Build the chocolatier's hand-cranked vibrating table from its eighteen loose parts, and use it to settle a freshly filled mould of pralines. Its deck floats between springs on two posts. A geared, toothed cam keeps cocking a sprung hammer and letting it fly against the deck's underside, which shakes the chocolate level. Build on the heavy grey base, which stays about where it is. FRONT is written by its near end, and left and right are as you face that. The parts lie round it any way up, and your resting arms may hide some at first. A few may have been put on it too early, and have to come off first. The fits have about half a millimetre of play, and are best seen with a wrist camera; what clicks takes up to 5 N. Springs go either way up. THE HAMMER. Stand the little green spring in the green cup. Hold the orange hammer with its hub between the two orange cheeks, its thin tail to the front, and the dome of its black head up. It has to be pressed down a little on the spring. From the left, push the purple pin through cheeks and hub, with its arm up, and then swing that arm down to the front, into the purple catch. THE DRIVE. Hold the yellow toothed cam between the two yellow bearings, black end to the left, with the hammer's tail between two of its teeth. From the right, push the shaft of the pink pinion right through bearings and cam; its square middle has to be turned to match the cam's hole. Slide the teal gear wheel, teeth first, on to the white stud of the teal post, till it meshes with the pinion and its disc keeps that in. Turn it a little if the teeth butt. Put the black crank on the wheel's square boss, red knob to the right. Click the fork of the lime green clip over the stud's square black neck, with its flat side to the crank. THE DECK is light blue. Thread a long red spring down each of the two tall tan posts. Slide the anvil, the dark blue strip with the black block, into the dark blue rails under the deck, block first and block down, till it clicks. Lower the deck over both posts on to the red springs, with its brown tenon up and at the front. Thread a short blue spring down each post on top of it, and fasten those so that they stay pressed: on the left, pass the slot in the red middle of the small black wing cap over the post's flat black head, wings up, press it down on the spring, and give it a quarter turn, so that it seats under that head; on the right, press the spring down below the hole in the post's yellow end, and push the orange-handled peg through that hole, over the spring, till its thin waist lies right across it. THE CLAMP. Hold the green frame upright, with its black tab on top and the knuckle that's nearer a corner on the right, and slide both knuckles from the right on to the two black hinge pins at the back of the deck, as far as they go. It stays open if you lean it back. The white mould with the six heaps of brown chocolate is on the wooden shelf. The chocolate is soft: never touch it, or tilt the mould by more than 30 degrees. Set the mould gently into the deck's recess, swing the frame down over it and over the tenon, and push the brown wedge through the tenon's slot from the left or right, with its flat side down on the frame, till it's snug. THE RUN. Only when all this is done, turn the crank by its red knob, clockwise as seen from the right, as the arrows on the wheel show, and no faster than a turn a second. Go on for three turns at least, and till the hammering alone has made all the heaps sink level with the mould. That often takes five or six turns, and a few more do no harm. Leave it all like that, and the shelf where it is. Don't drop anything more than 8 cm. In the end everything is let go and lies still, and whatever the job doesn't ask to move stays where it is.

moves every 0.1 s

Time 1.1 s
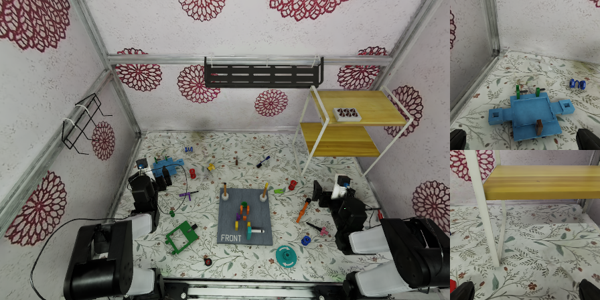C550 R601677359508519598600499492092 L428670370478527594597498523091

R499501496497500500500 L502500496497500500500
R498501492494500500500 L504501492494501499500
R497492487492499500500 L509491486492503499500
R495485484490498500500 L513479483493504499500
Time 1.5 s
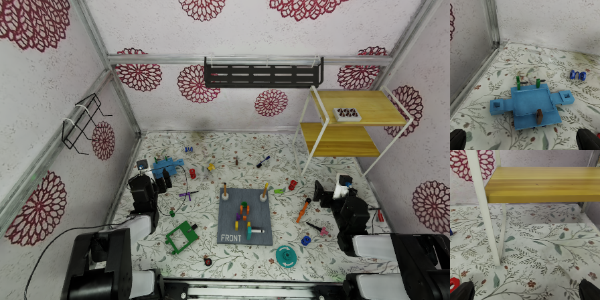C550 R601673357508521598600499492092 L429670367479533592597499523091

R490484480484496499500 L521474478489507500500
R485488479477494499500 L526475476485510500500
R482494477471492498500 L530481472480512500500
R482502474466492497500 L532489468475513499500
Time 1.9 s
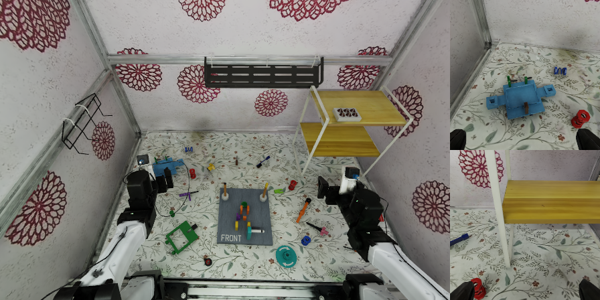C550 R598659353503529596600499497092 L436659361486540590599501515091

R487515476469494497500 L525500473478510499500
R487513473469494497500 L525501470477511500500
R487506470470493497500 L526499467476511500500
R488497476478494498500 L522493473482510500500
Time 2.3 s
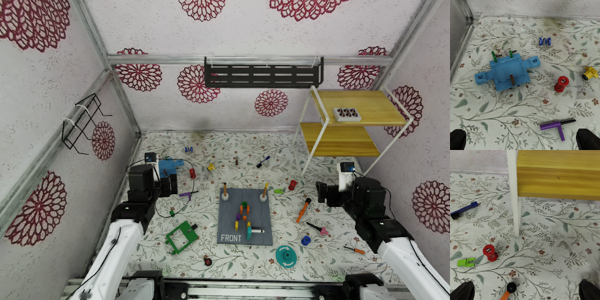C550 R594658348499553585600498503092 L443657354495559581600503504091

R487489476479494498500 L523485472483510500500
R486492473476493497500 L525487467481511500500
R488493477480494498500 L522488473484510500500
R488489476480494498500 L522488472483510500500
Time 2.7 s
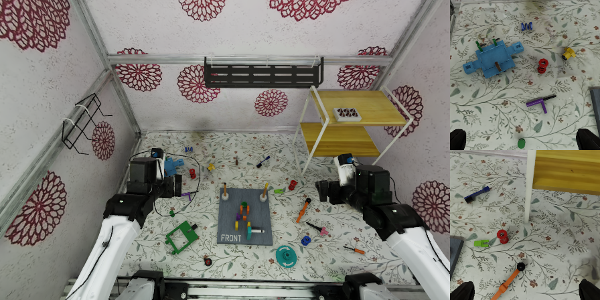C550 R590652343495566575600498509092 L450651347501569572600504494091

R489492473479494498500 L521493470481509500500
R488489476480494498500 L521492472482509500500
R489486475481494498500 L521488471483509499500
R489486473479494498500 L521488470482509499500
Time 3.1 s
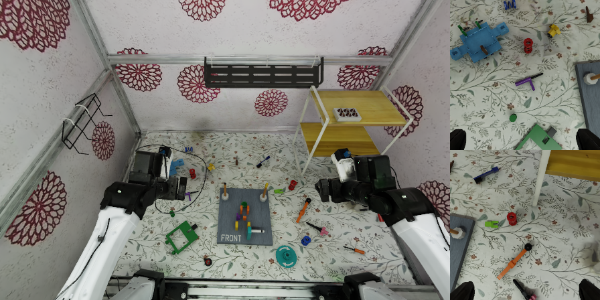C550 R586647339492578562599499514092 L456647341507580560599503484091

R489486480484495498500 L519486478487508499500
R491486487490496499500 L516486485492505499500
R495494489493497499500 L508492490495502499500
R498497492495498500500 L504495493497501499500
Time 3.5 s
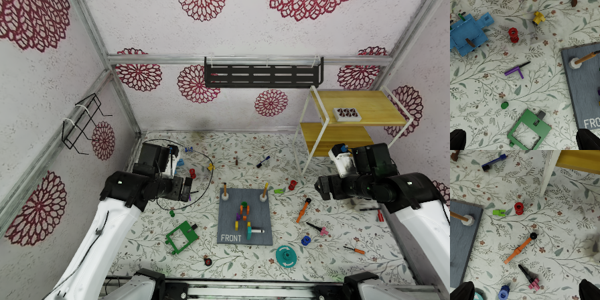C550 R584643337491583555598499518092 L461644337510584553597503478091

R498498494497498500500 L501496495
R498498495 L501496497
R498496496 L501495498
R498496497 L502494498
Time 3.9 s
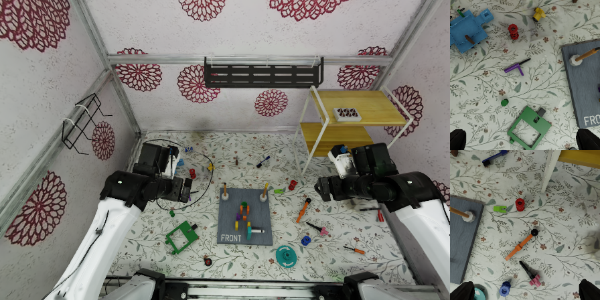C550 R584643336491584553598500518092 L461644337510585552597502478091

R498496498 L502495499
R498498499 L502496499
R499500499
hold
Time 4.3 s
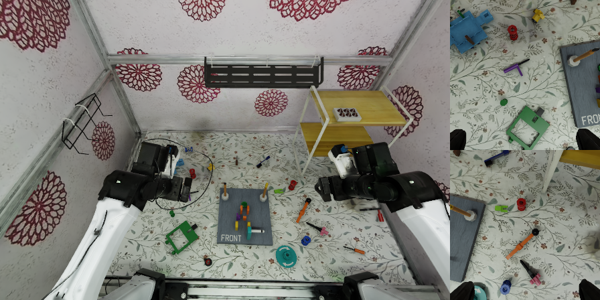C550 R583642335490584553598500519092 L461643336510585552598502478091

hold
hold
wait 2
L496511502497498499460
L492523504493496499460
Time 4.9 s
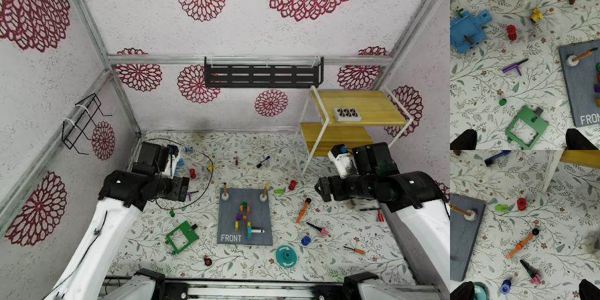C550 R583642335490584553598500519092 L461644336511585551598501478063

L488538505488494500461
L486549506485493501482
L487548505486494501491
L487545505487494501500
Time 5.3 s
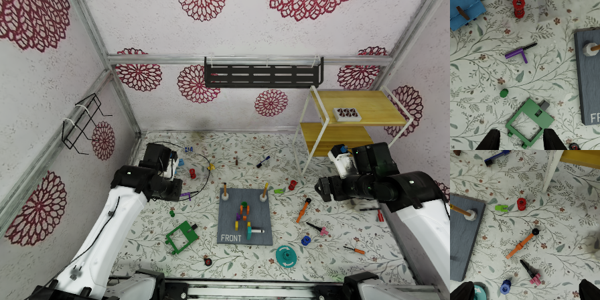C550 R583642335490584553598500519092 L457656337507592538599499484036

L486544505487493501500
L485546505487493501500
L485549503486493501500
L485550501485493501500
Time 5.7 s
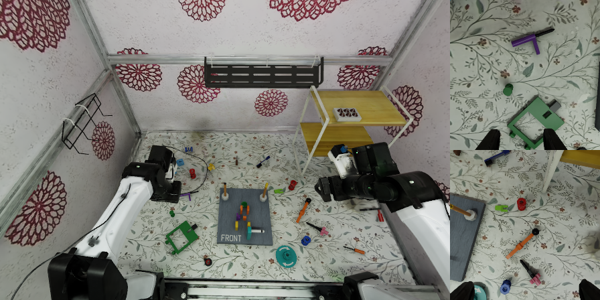C550 R583642335490584553598500519092 L453669339503597525600499491036

L485547501486493501500
L489535499490495501500
L490530498491496501500
L491526496492496501500
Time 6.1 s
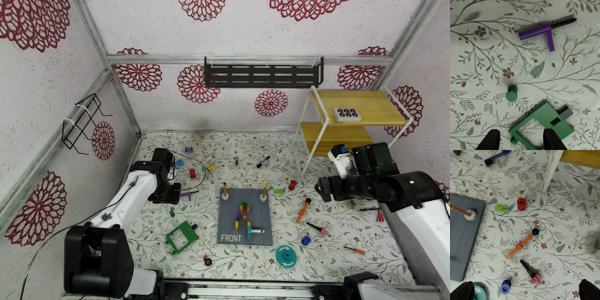C550 R583642335490584553598500519092 L451679341501599515600499496036

L490528495491496501500
L491527494491496501500
L491523493491497501500
L492520492492497501500
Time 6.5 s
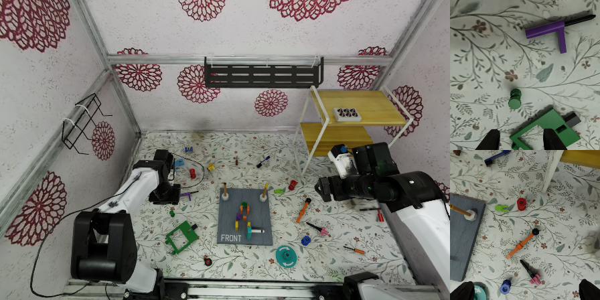C550 R583642335490584553598500519092 L449684341501600509600499499036

L493518491493497501500
L494516491493497501500
L494517490493497501500
L493518489492497501500
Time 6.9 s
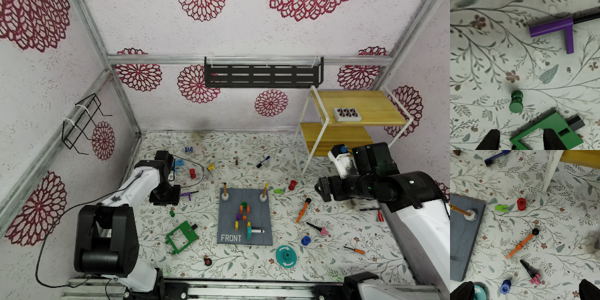C550 R583642335490584553598500519092 L448687341500600505600499500036

L493516490493498501500
L494513490494498501500
L495510490495499501500
L496509490495499501500
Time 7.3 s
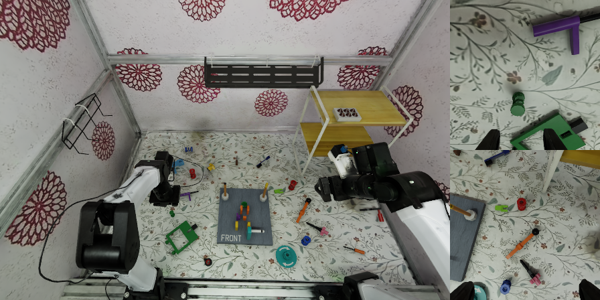C550 R583642335490584553598500519092 L448688341500600504600500501036

L496509490495499501500
L496509490495499501500
L496508490496499501500
L497506492497499501500
L498502495
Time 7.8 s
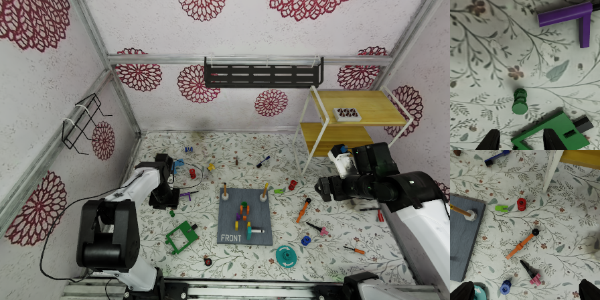C550 R583642335490584553598500519092 L447691339500600500600500502036

L499500498
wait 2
L498505501501500500500
L498510503502500501500
L498516504
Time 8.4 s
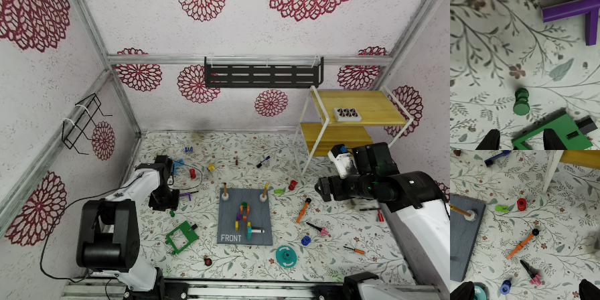C550 R583642335490584553598500519092 L447692338500600500600500503036

L499517505503500501500
L500513506503500500500
L500510507503500500500
L500508508503500500500
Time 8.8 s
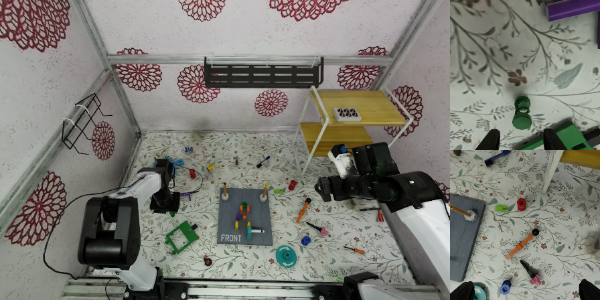C550 R583642335490584553598500519092 L447697338500600500600500503036

L500510506
L500510504
L500509502
L500508502501500500500
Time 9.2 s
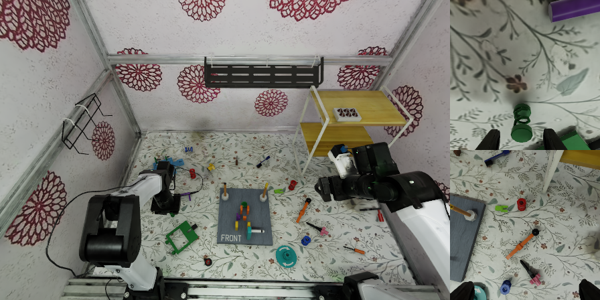C550 R583642335490584553598500519092 L447700338500600500600500503036

L500506502
L500503503
L500502503
L500501503
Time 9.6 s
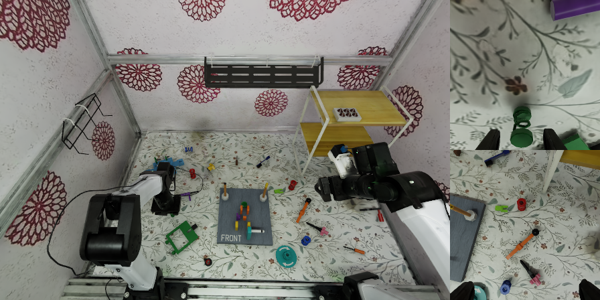C550 R583642335490584553598500519092 L447701337500600500600500503036

L500501503
L500500503
L500500502
hold
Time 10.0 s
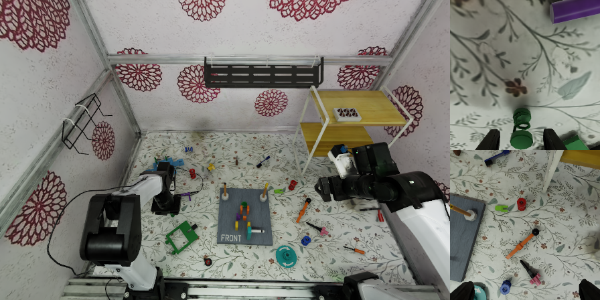C550 R583642335490584553598500519092 L447701338500600501600500503036

hold
hold
L500500500499500500465
L500501500499500500465
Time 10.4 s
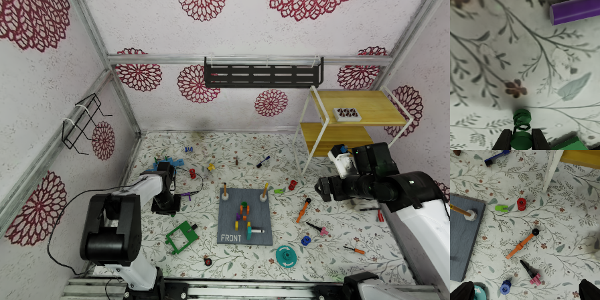C550 R583642335490584553598500519092 L447701338500600501600500503016

L500500500500500500485
L500499500500500500485
L500499500500500500485
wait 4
L501492496498500500490
L502486492496500500490
L508473492496501500490
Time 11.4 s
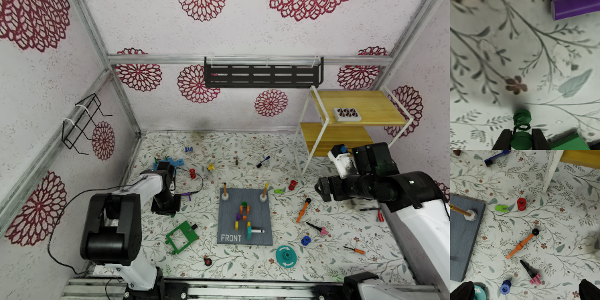C550 R583642335490584553598500519092 L447700337500600498600500503016

L513462492496501500490
L523449497497501500490
L531442499
L537439498497501500490
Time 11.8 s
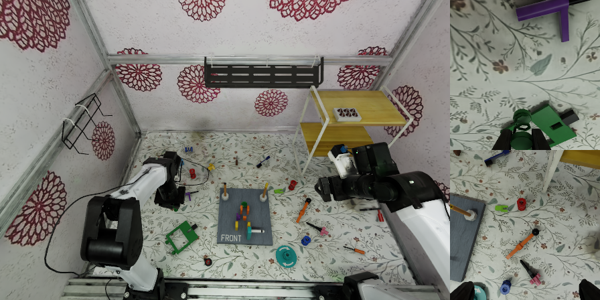C550 R583642335490584553598500519092 L454686339499600497600501501016

L539439494496500500490
L543444494495500499490
L545452494494499499490
L545471495492499499490
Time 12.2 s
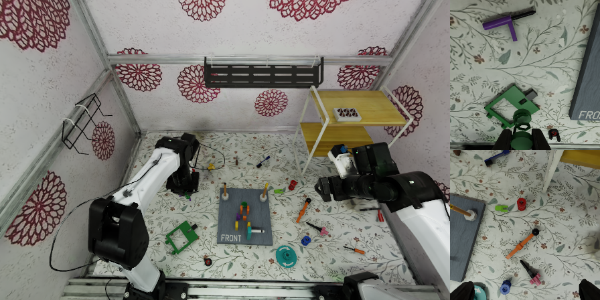C550 R583642335490584553598500519092 L468668342499600499600501497016

L544485495491498499490
L541492495492498499490
L542494498494499499490
L544495500495499499490
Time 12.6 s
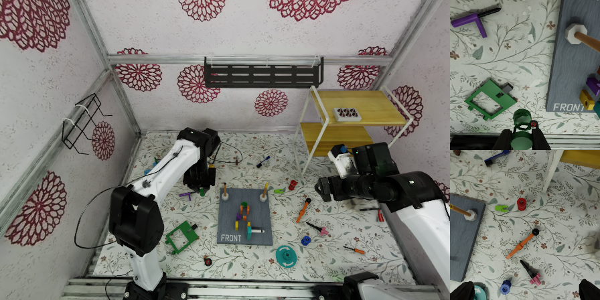C550 R583642335490584553598500519092 L482666343498600494600501496016

L546497502496499498490
L532499499496499499490
L531504500497499498490
L533508502497499498490
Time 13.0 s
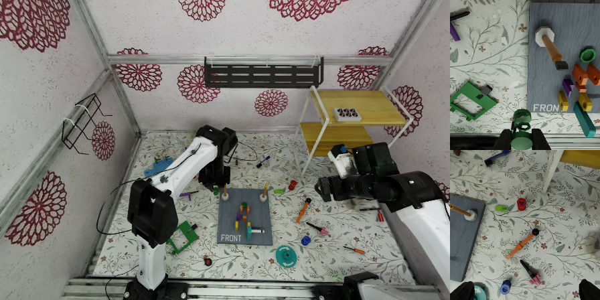C550 R583642335490584553598500519092 L493666344499600492600501496016

L541511506498500497490
L533509503498500497490
L531514502498500497490
L532518503
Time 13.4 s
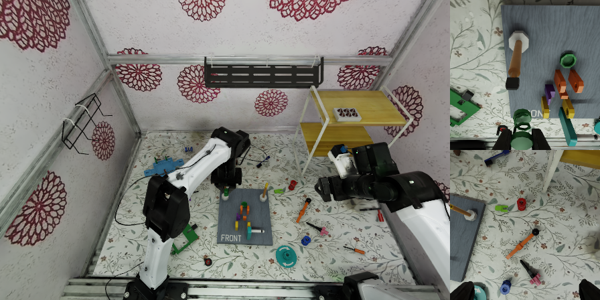C550 R583642335490584553598500519092 L502671346499600490600501495016

L538524507499500497490
L531519505
L531521503499501497490
L531521504499501497490
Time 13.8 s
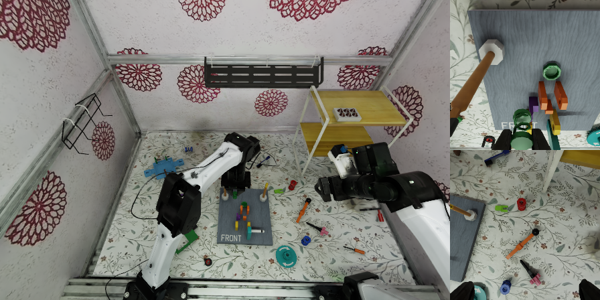C550 R583642335490584553598500519092 L511678347498599489600501494016

L533523505499501497490
L526519503
L522517500
L519513501
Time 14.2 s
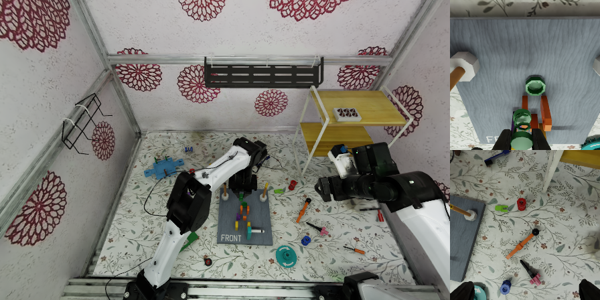C550 R583642335490584553598500519092 L517685348498599488600501494016

L520513503
L517513502
L514512500
L511510499
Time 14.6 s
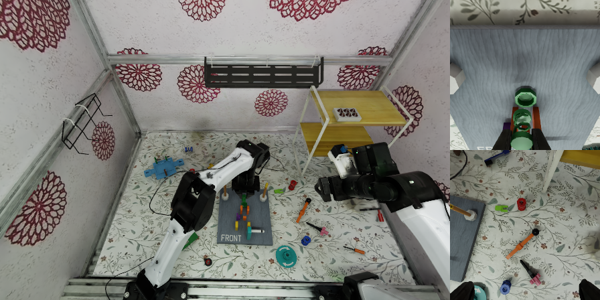C550 R583642335490584553598500519092 L520688349499599489600500494016

L509510499
L507512497
L505515495497501500490
L504514494497501500490
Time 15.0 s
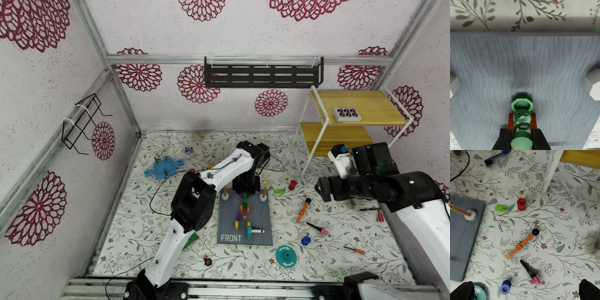C550 R583642335490584553598500519092 L520690350500599490600499495016

L504513493497501500490
L503511492497501501490
L503509493497501500490
L504507493497501500490
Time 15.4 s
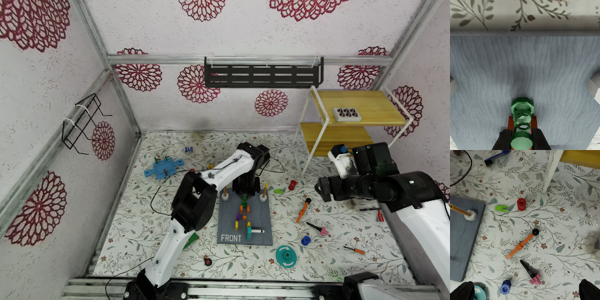C550 R583642335490584553598500519092 L520691349500599489600500494016

L503507494497501500490
L503507494497501500490
L503507494497501500490
L503506494
L502504495
L501502497
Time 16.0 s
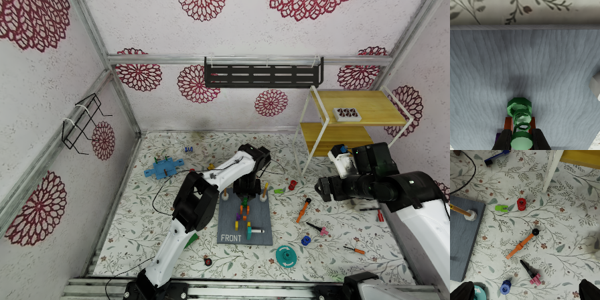C550 R583642335490584553598500519092 L521693348499599487600500494016

hold
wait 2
L497500501498500501490
L495500501496499501490
L495499501497499501490
